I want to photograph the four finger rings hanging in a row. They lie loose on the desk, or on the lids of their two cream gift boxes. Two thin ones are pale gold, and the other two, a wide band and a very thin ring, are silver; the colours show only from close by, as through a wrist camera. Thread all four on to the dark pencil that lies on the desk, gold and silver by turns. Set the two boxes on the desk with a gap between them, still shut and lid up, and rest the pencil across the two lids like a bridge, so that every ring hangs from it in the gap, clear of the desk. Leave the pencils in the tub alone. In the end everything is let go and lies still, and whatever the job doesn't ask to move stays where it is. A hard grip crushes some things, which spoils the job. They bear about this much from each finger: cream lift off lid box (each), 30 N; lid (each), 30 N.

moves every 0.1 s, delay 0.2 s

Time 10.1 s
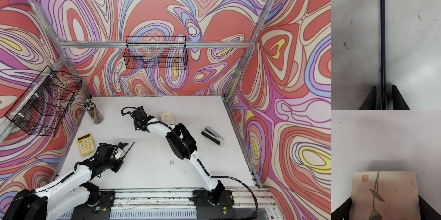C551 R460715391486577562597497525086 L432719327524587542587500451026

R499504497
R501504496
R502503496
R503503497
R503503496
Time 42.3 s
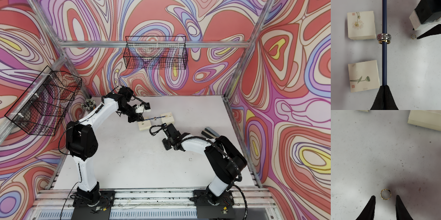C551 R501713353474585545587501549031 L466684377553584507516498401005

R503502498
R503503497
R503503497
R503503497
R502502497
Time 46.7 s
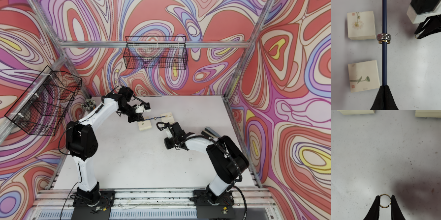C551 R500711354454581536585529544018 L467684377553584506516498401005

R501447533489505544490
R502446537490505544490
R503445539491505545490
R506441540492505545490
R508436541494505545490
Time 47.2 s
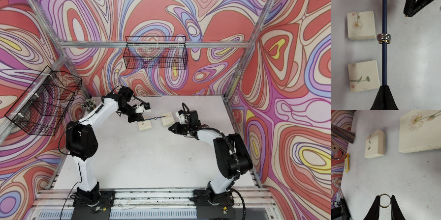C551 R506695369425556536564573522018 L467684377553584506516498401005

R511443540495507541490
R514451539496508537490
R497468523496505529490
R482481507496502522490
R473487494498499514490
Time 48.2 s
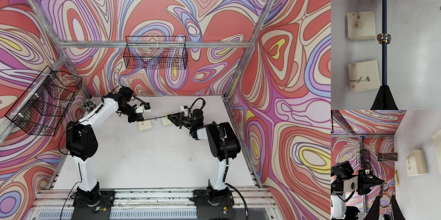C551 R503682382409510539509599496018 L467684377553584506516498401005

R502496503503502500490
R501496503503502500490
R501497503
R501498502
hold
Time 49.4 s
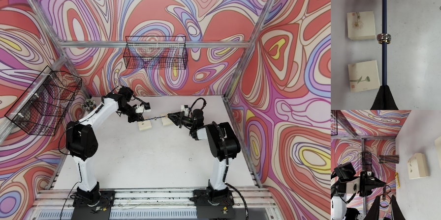C551 R503681383410508542508600498018 L467684377553584506516498401005

R491500494500497500490
R491500494500497500490
R492500495
R494500496
R496500497
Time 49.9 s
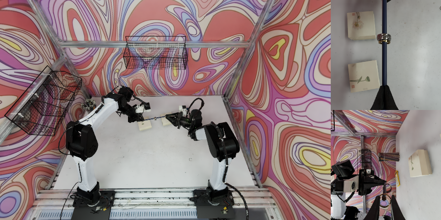C551 R500681381408508539508600498018 L467684377553584506516498401005

R498500498
R498500498
R498499499
R498499499
R498499499
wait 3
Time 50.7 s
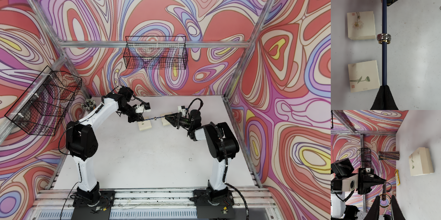C551 R499681380408508538508600498018 L467684377553584506516498401005

hold
R496500502
R492500503500501500490
R489500506500502500490
R488500508501503500490
R480501505501502500490
R472501500501500500490
R476499499501499501507
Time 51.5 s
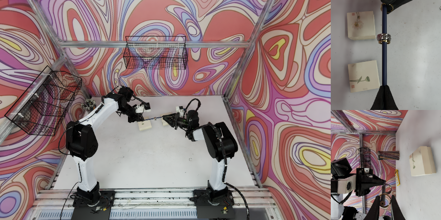C551 R495682380408509539509600498018 L467684377553584506516498401005

R484498501
R495499505500501501521
R498498506500501501521
R499497505500501501538
R499497505500501501526
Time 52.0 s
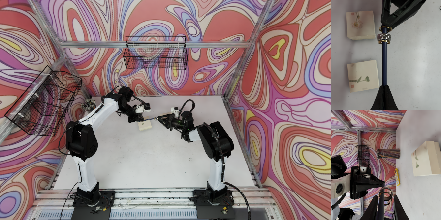C551 R488683379408509537509600499031 L466684376553584506515497401005

R497497501500498501514
R496497497500496501500
R509501495499494500500
R523504493498492498500
R550522494496496490500
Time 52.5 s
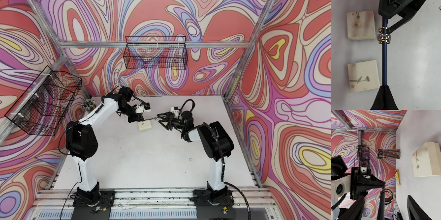C551 R488682379407509537509600499063 L467684377553584506516497401005

R574539496495500482500
R572534476501500473495
R558521456507496467495
R540512441511491462491
R534514439512489458494
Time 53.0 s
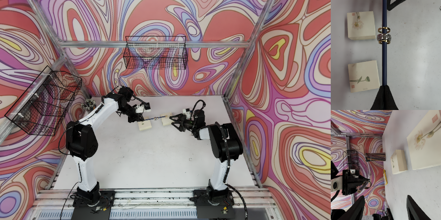C551 R510691379412526540526596495060 L467684377553584506516498401005

R538527441509492455491
R541537439505494454494
R544539438503495453491
R545535440504496452494
R545532440504497452492
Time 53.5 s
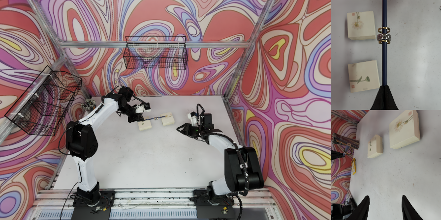C551 R521692360430558541568572516046 L467684377553584506516498401005

R547531440504498452494
R539523449508499457491
R530515457513498463494
R519524465510496472495
R514536471506496478500
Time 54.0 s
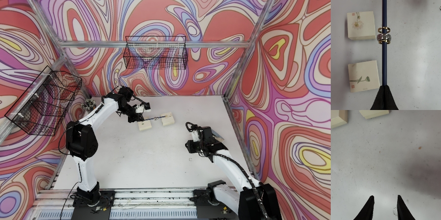C551 R532700340465580548593525527033 L467684377554584506516498401005

R515544478498499483500
R513540484496500488500
R510521494498501493500
R505508499501501497500
R503501501
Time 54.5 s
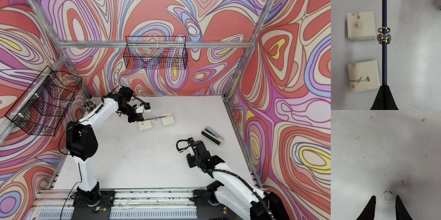C551 R535713328481585548594502534030 L467684377554584506516498401005

R502501500
R503503498
R503503497
R503503496
R502501498
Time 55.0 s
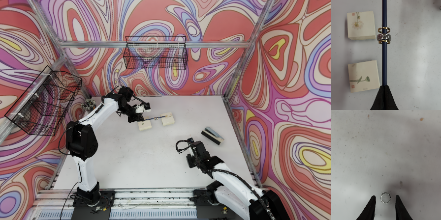C551 R536714329482585550594500534030 L467684377554584506516498401005

R501500498
R501501498
R501501498
R501501498
hold
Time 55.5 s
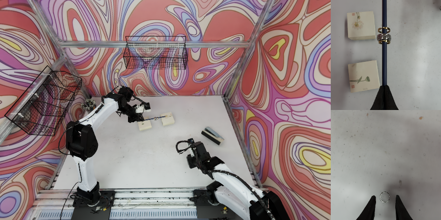C551 R536714329483585550594500533030 L467684377554584506516498401005

hold
hold
hold
hold
R500504499
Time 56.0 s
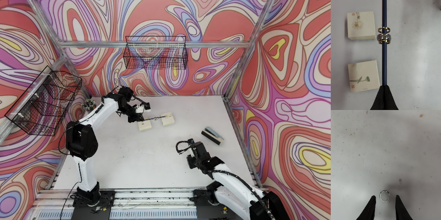C551 R536715328483585550594499534030 L467684377554584506516498401005

R500508497
R500508497
R499507500
R498505504
R498506504
R498507504
R498504504
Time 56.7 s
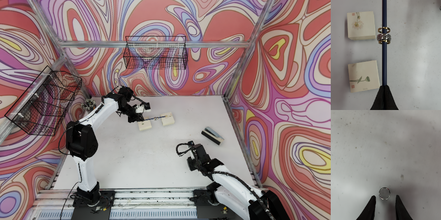C551 R537718326483586548594499534030 L467684377554584506516498401005

R497503505
R497503505
R498503504
R499502503
R500502501
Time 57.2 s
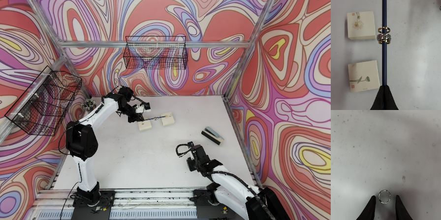C551 R537720327483585549594499534030 L467684377554584506516498401005

R500502501
R500502501
R500502501
R500502500
R501502499
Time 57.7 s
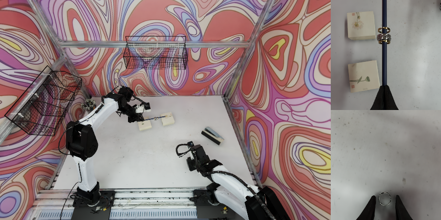C551 R537720327482585550594499534030 L467684377554584506516498401005

R501502499
R501502498
R501502498498500499478
R501503498498500499478
R502508487493499498489
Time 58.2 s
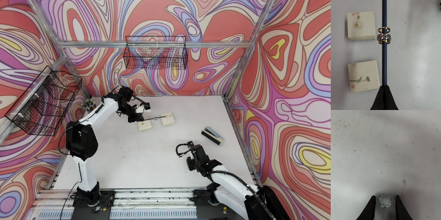C551 R536720328482584551594500534025 L467684377554584506516498401005

R503512477488497498492
R490491482490494508492
R478471487491492518492
R472450510493496531490
R468430540498501540490
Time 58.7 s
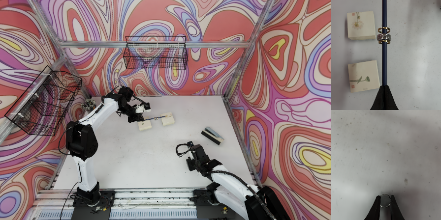C551 R536720326480586547594503535016 L467684377554584506516498401005

R467432558497503544490
R465442561494502546490
R464448562493501548490
R464445565495502549490
R464435571499503550490
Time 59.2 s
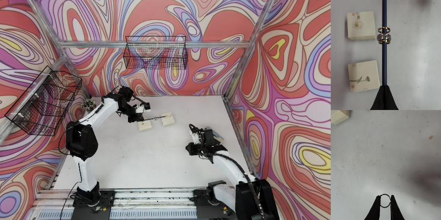C551 R530704341450577541587545522016 L467684377554584506516498401005

R466431574501503550490
R469428573501503550490
R473425572502502550490
R475436567502503545490
R478448562501503540490
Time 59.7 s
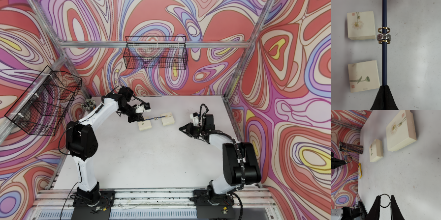C551 R520691367421545542552586505016 L467684377554584506516498401005

R469463538501500531490
R458472517502497524490
R456474499504494516490
R464477494506494510490
R483480498506497506490
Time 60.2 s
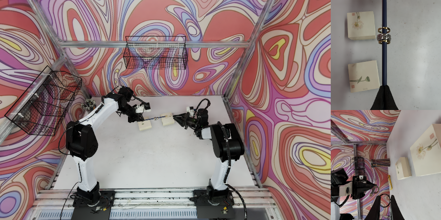C551 R510687384412517545515599493016 L467684377554584506516498401005

R493485501506499504490
R498489503505500502490
R498492502505500502490
R498493501504500501490
R498493501504500501490
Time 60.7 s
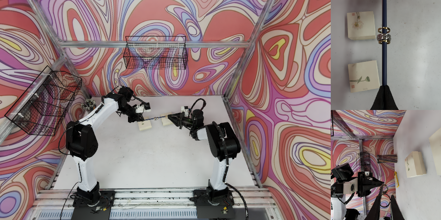C551 R504683383410511542509599494016 L467684377554584506516498401005

R498494501504499501490
R498495500503499500490
R499497500
R499498500
R499498500
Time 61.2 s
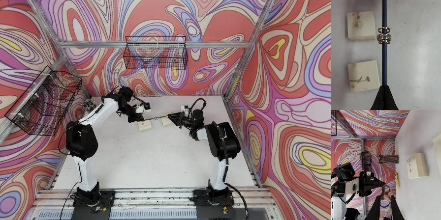C551 R503682383410509542508600497016 L467684377554584506516498401005

R499498500
R499498501
R500498501
R500498501
R500498501
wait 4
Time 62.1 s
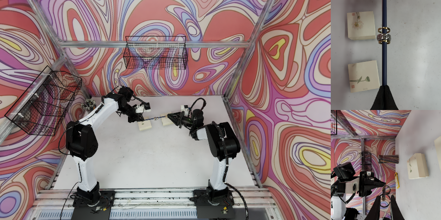C551 R503681383410509542509600498016 L467684377554584506516498401005

hold
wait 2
R497499498
R494499497500499501490
R492498495500498501490
R491499495500497501490
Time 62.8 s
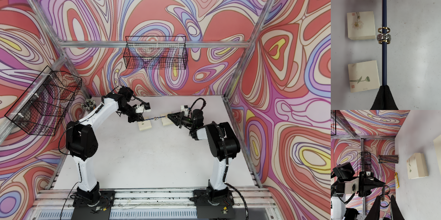C551 R503682383410509542509600498016 L467684377554584506516498401005

R492499495
R492499495500498501490
R494499496
R496499497
R499499499
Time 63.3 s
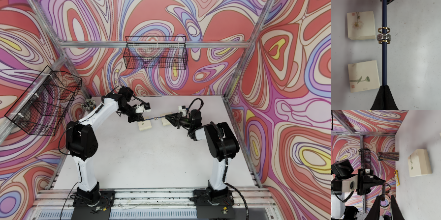C551 R499682381408509539509600498016 L467684377554584506516498401005

hold
hold
R495499501
R491500502500501501490
R487500503
R487501506500503500490
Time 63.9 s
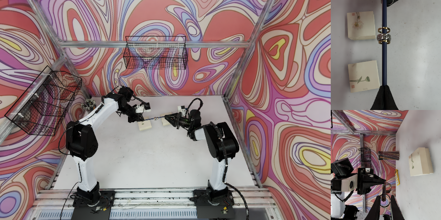C551 R498681380408509538509600498016 L467684377554584506516498401005

R485504504499502500490
R482505501
R484506499498500500508
R489506500
R496505503499501500523
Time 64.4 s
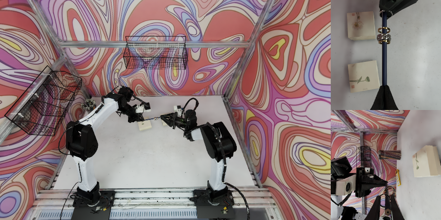C551 R491681380408508537509600500016 L467684377554584506515498401005

R499504504499501500522
R499504504499501500539
R500505503499501500526
R498506500498499500514
R497506496498497500500
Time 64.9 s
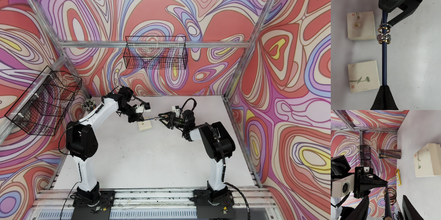C551 R489681379407508537509600500049 L467684377554584506515497401005

R510505494498495500500
R523503492498493500500
R536503494497494500500 L499500500500499501496
R546503496496496499500 L498501501
R547502494496496499500 L498501501500498502496
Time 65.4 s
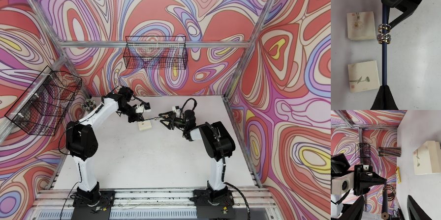C551 R492681379406508534508600499063 L467684377554584506515498401005

R534499490498496499500 L498501501
R533494491499496500500 L497505506499497503496
R535493493499496500500 L497509511499497503496
R541491496499497500500 L496513517499496504496
R536491497 L497513515499496504496
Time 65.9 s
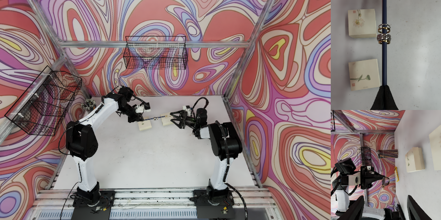C551 R508682381407509534508600495063 L466684377552585507517498402005

R534486500501498500500 L498516523500495504496
R533483502503498501500 L499518531502495503496
R535481503503499501500 L500519538503495502496
R530484501 L500517531502496502496
R523486500503499500500 L498518522501496502496
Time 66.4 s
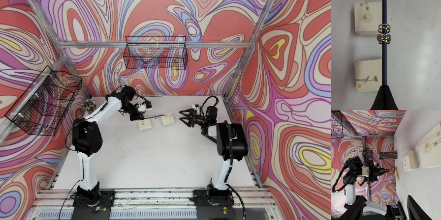C551 R523680384407509536508600494063 L466690385548587509521498402005

R516486499503499500500 L497517515501497501496
R515485499503499500500 L498518511
R514486500503499500500 L498520510500498501496
R513487499503500500500 L497521507
R508489498503499500500 L496521504498498502496
